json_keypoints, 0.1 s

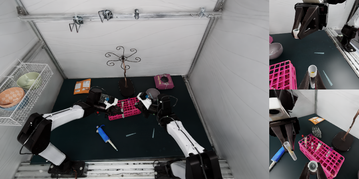R 314 -94 223, 44 84 -31, 89 -46 0, 15. L 283 2 187, -6 -96 -26, -100 7 -1, 11. Camera -112 -110 876, 64 5 -77, 6 -100 -1
{"right": {"points": [261.0, -194.7, 260.4, 298.5, -85.5, 223.3, 329.2, -101.6, 223.3]}, "left": {"points": [290.8, 117.7, 218.8, 267.7, 3.2, 187.2, 298.9, 1.1, 187.5]}}

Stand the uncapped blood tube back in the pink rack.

{"right": {"points": [292.0, -217.8, 215.5, 362.8, -128.9, 175.7, 377.3, -142.6, 175.9]}, "left": {"points": [296.2, 96.6, 221.4, 317.4, -17.9, 190.5, 336.7, -12.5, 190.5]}}
